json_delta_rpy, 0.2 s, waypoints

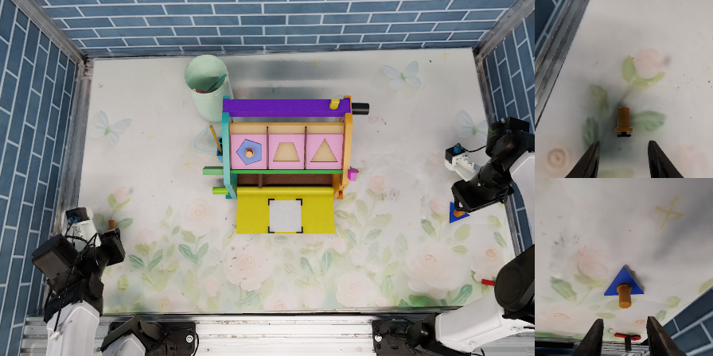R 299 -440 69, -21 -10 -97, 34 -94 3, 38. L 236 425 44, 60 16 -79, 27 -96 1, 44. Camera 154 18 868, 26 2 -97, -1 -100 -2

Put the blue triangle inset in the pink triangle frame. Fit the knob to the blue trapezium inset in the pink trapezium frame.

{"right": {"position": {"x": -6.9, "y": -3.9, "z": -26.0}, "rotation": {"roll": 0.4, "pitch": 1.9, "yaw": 0.5}, "grip": 0.43}, "left": {"position": {"x": 7.8, "y": 4.2, "z": -12.8}, "rotation": {"roll": 0.9, "pitch": -0.4, "yaw": 1.5}, "grip": 0.48}}
